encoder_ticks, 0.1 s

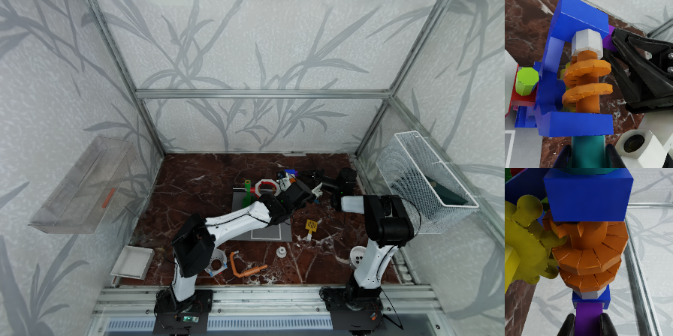R joints 0 111 53 60 -66 -89, 436 -150 190, 42 91 0, 0 0 100, 19. L joints -58 109 91 -24 -23 -60, 328 -110 193, 68 -38 -62, -2 -86 50, 23. Camera -111 61 894, 64 -1 -77, -1 -100 0
2048,3310,2652,2725,1301,1041,19,1385,3288,3079,1779,1790,1366,23

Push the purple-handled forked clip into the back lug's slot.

2054,3314,2655,2731,1305,1041,59,1386,3299,3083,1789,1782,1379,51
